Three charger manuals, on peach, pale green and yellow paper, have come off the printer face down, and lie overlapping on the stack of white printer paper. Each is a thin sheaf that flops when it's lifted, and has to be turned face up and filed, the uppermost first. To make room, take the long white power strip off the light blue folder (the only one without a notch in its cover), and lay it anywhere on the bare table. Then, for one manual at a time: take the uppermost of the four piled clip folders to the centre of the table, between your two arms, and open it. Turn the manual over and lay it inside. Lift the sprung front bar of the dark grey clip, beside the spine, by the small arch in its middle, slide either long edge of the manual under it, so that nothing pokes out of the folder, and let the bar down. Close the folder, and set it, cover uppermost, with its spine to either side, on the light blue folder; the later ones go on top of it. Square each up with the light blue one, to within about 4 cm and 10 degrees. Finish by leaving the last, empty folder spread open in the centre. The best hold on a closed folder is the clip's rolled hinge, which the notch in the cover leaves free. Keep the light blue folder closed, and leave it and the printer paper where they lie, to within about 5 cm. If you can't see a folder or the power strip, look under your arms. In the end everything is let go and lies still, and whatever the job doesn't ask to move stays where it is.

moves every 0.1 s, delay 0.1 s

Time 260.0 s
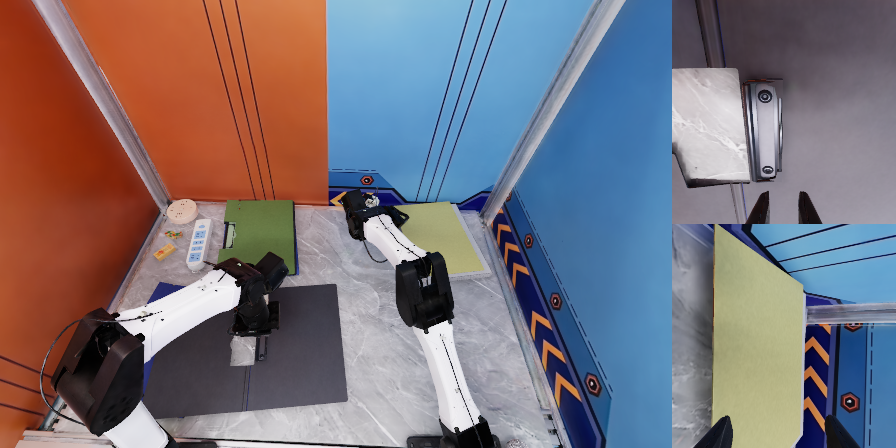C549 R556682405575543550546412507053 L459695323501600499600499509017

L499499502502500503500
L499499502
hold
hold
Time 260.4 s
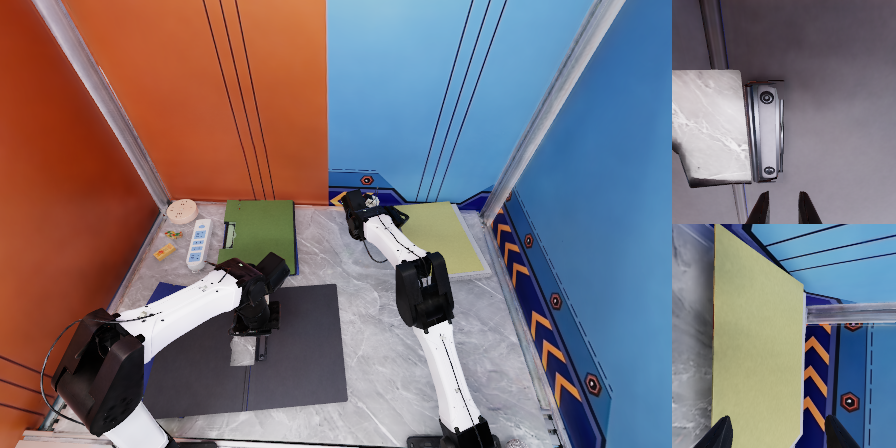C549 R556682405575543550546412507053 L458694323499600501600501509017

hold
hold
hold
hold
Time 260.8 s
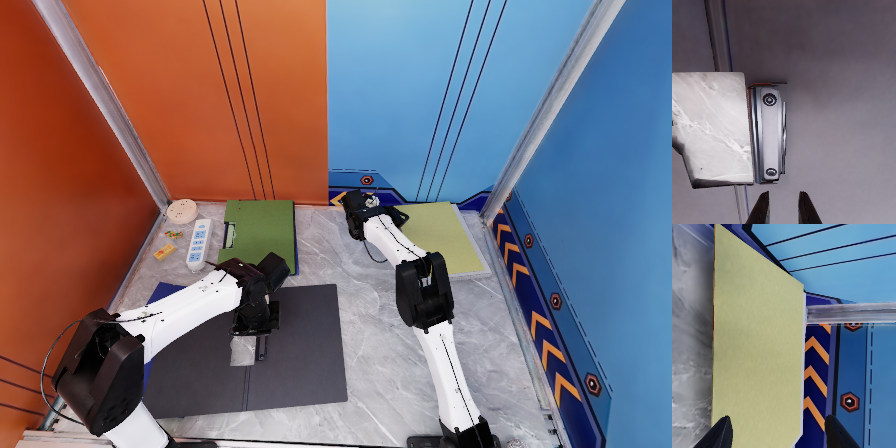C549 R556682405575543550546412507053 L458694324498600501600501509017

R500512501 L501507499
R500525501501501500500 L501513499
R500538501 L501519500
R501550500 L500525499
R501557500499502499500 L500526499
R501560501 L500524500501501499500
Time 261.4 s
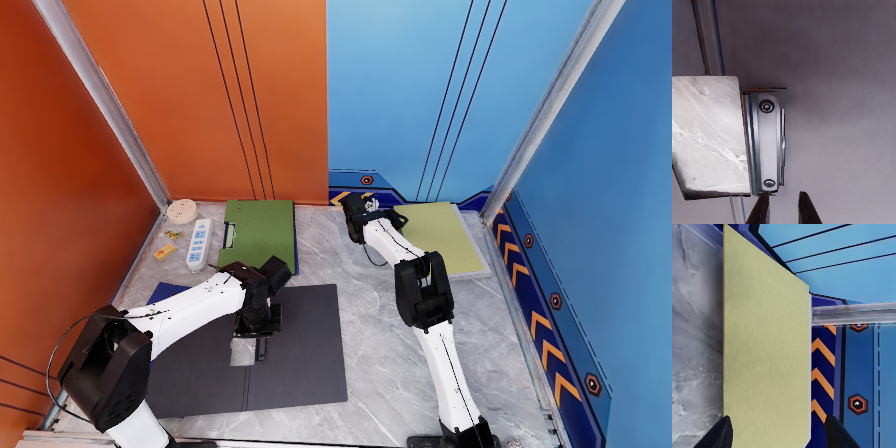C549 R556687406575543551547412505053 L458700323498600500600502509017

R502557500498502499500 L501518501
R508548498497502499500 L501518501
R513536497497502499500 L501520501
R517529498498502499500 L500520500
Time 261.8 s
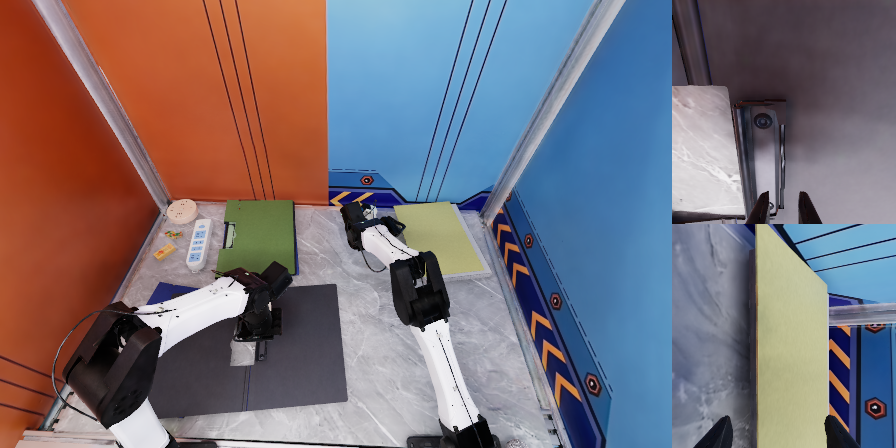C549 R555695406575543551547412504053 L458704324498600501600502509017

R517526499497501499500 L500517500
R519522499497501499500 L500512500
R515517500 L500508500
R513514500 L499507499
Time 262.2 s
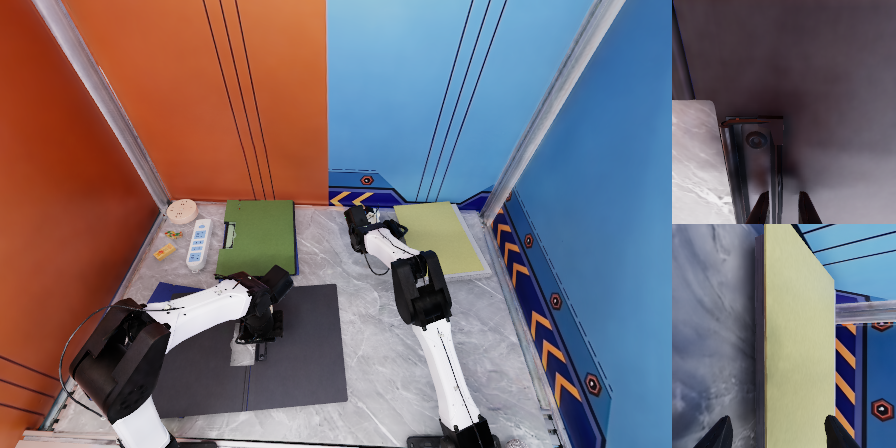C549 R559699406575543550547412505053 L459707324499600502600501509017

R511511500 L499506498
R513510499 L499506497
R515509499 L499505497
R513506499 L499503499
